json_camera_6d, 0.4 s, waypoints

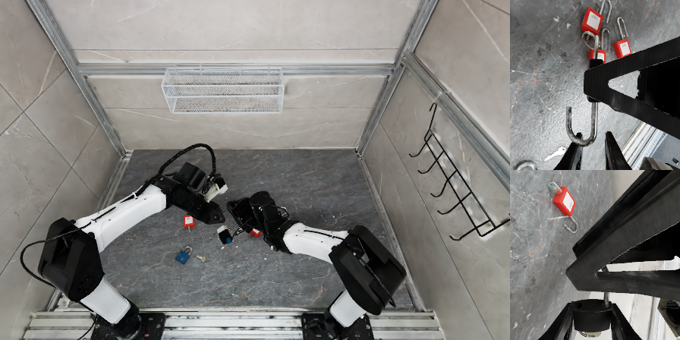R -77 130 841, -69 -17 70, -33 -79 -51, 32. L -118 161 816, 57 51 65, 70 12 -70, 23. Camera 880, 0 -65 -76
{"right": {"position": [-0.077, 0.130, 0.841], "rotation": [-0.641, 0.588, -0.493, -0.331, -0.791, -0.514], "gripper": 0.032}, "left": {"position": [-0.118, 0.161, 0.816], "rotation": [0.434, -0.853, 0.291, 0.701, 0.116, -0.703], "gripper": 0.023}}

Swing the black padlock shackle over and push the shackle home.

{"right": {"position": [-0.078, 0.130, 0.839], "rotation": [-0.634, 0.591, -0.499, -0.328, -0.790, -0.518], "gripper": 0.000}, "left": {"position": [-0.114, 0.154, 0.818], "rotation": [0.424, -0.870, 0.251, 0.702, 0.141, -0.698], "gripper": 0.023}}
